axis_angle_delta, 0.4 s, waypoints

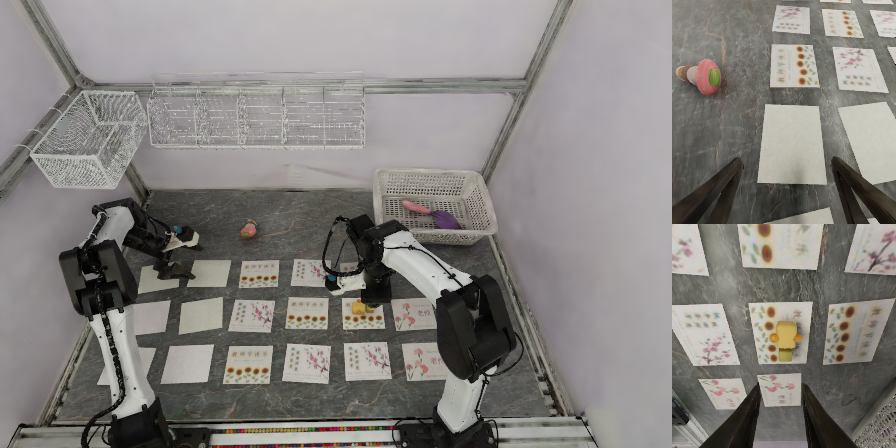R 299 -162 91, 0 -1 -100, 100 0 0, 40. L 439 325 48, -1 -72 -70, -100 -2 3, 91. Camera -109 -56 883, 63 -2 -78, -2 -100 1

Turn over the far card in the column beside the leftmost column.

right position: 0.0 -0.1 0.1; rotation: 0.11 0.15 -0.98 0.6; gripper: 4.1
left position: -0.6 0.6 -1.4; rotation: 0.04 -0.30 -0.95 2.7; gripper: 9.2
